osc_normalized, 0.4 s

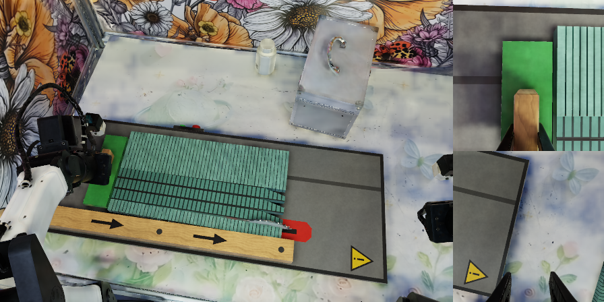R 196 -341 174, 42 5 -91, 12 -99 0, 38. L 320 353 86, 45 -8 -89, -12 -99 3, 20. Camera -37 37 896, 45 3 -89, 3 -100 -2

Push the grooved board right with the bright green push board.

[0.000, 0.000, 0.000, 0.000, 0.000, 0.000, 0.19, -0.063, -0.126, -0.021, -0.117, 0.069, -0.067, 1.00]
